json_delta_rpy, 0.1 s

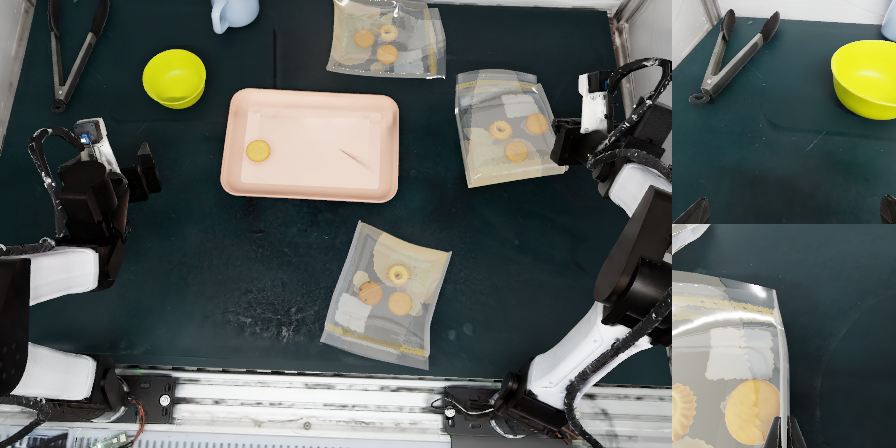R 468 -406 60, 74 26 -62, 19 -97 -17, 2. L 379 333 74, 88 20 -43, 21 -98 -2, 94. Camera -23 -38 918, 33 1 -94, 3 -100 0

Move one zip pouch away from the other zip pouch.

{"right": {"position": {"x": 0.4, "y": -0.1, "z": 0.4}, "rotation": {"roll": 0.0, "pitch": -0.3, "yaw": -0.2}, "grip": 0.00}}
